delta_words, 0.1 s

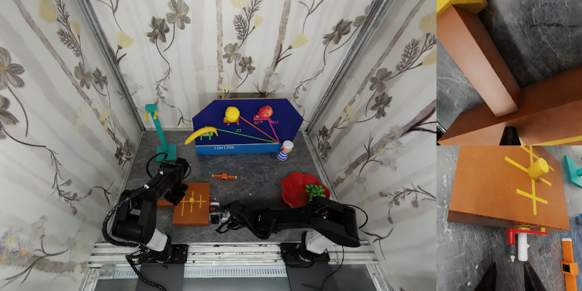R 25 853 287, -64 64 43, -2 -56 83, 27. L -186 849 335, -7 99 -11, 49 12 86, 0. Camera 912, 1 78 63, 100 -1 0

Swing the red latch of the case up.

R left 15 down 9 away 7 cw 1 tipleft 1 close 1 L left 3 down 28 near 3 tipnear 2 tipleft 1
